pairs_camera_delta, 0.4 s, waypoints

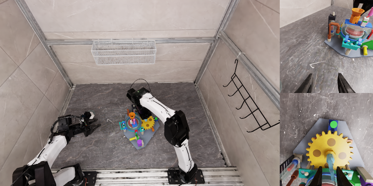R 39 153 870, 21 55 81, 42 70 -58, 25. L -270 189 831, 73 -15 67, 60 61 -52, 39. Camera 896, -1 -64 -77

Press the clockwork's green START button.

R: position x=+3 y=-24 z=-24 rotation rx=-0.6 ry=-5.9 rz=-1.8 grip=+1 | L: position x=+0 y=+0 z=+0 rotation rx=+0.0 ry=+0.1 rz=+0.0 grip=+1
